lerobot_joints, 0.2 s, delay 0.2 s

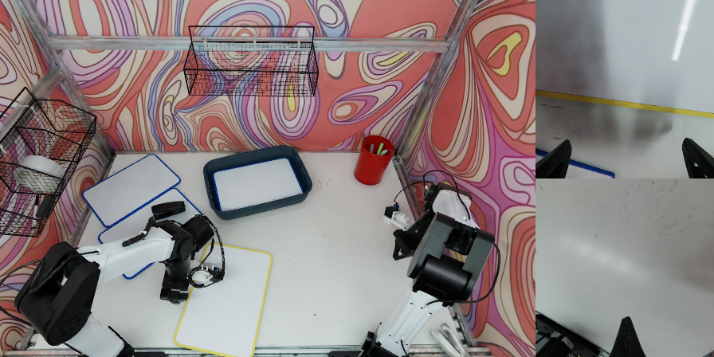R joints -30 107 79 -75 -12 -50, 263 -420 71, -10 29 -95, 29 -90 -31, 0. L joints -35 92 53 -56 -11 56, 204 197 32, 1 21 -98, -100 2 -1, 97. Camera -140 -53 883, 65 0 -76, 0 -100 0
{"right_j1.pos": -30.5, "right_j2.pos": 107.5, "right_j3.pos": 78.8, "right_j4.pos": -75.4, "right_j5.pos": -11.6, "right_j6.pos": -50.3, "right_grip.pos": 0, "left_j1.pos": -35.0, "left_j2.pos": 91.9, "left_j3.pos": 52.6, "left_j4.pos": -56.4, "left_j5.pos": -10.6, "left_j6.pos": 56.4, "left_grip.pos": 99}

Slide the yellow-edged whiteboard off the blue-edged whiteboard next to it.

{"right_j1.pos": -30.5, "right_j2.pos": 107.5, "right_j3.pos": 78.8, "right_j4.pos": -75.4, "right_j5.pos": -11.6, "right_j6.pos": -50.3, "right_grip.pos": 0, "left_j1.pos": -40.4, "left_j2.pos": 86.9, "left_j3.pos": 47.5, "left_j4.pos": -56.7, "left_j5.pos": -10.6, "left_j6.pos": 56.3, "left_grip.pos": 100}
